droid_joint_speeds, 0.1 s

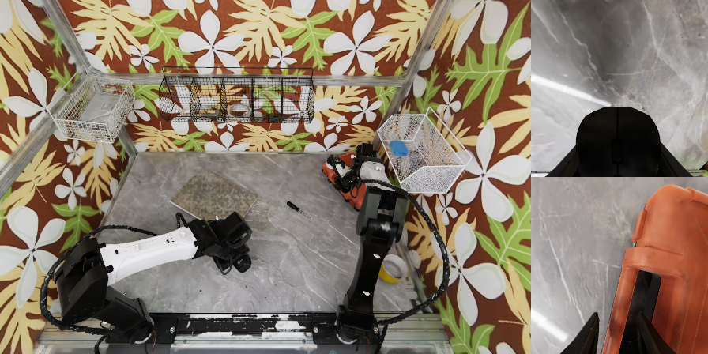R joints -13 128 104 -45 -17 -52, 512 -369 59, 39 19 -90, 64 -76 12, 35. L joints -55 90 61 -41 0 -89, 199 26 82, 18 -27 -95, 52 -79 33, 57. Camera -118 -57 882, 63 -1 -78, 0 -100 1

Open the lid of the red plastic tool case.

[0.00, 0.02, -0.01, 0.03, -0.01, -0.04, 0.63, 0.04, -0.04, -0.04, 0.00, 0.02, -0.02, 0.68]
